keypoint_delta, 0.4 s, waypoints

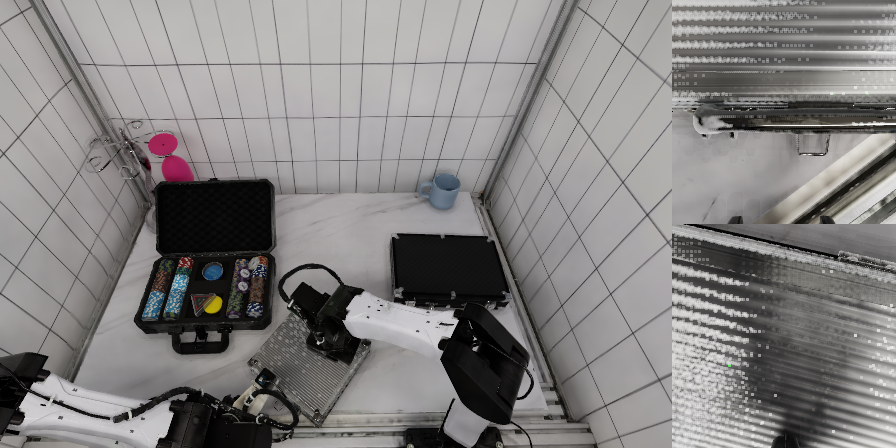R -14 803 304, -8 99 7, 91 10 -41, 0. L -171 837 186, 25 86 44, 82 5 -57, 34. Camera 881, 0 76 65, 100 1 0

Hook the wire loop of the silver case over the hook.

R506523495518503486518499487 L505501496511500483506505492
